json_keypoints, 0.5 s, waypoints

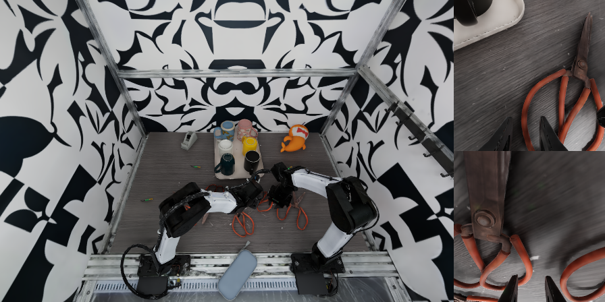R 246 -166 25, -10 20 -97, -52 -85 -12, 28. L 289 -74 33, 51 -41 -76, -51 -85 12, 29. Camera -126 69 901, 63 -2 -78, -1 -100 1
{"right": {"points": [257.9, -190.5, 141.7, 258.2, -145.7, 27.8, 233.3, -186.4, 21.9]}, "left": {"points": [228.0, -24.6, 123.6, 276.6, -94.6, 35.6, 301.3, -52.8, 29.7]}}

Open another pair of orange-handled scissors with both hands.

{"right": {"points": [258.1, -190.0, 132.9, 262.6, -143.7, 19.6, 236.5, -185.0, 12.4]}, "left": {"points": [231.2, -25.5, 110.1, 278.7, -96.3, 22.2, 303.9, -54.5, 15.9]}}
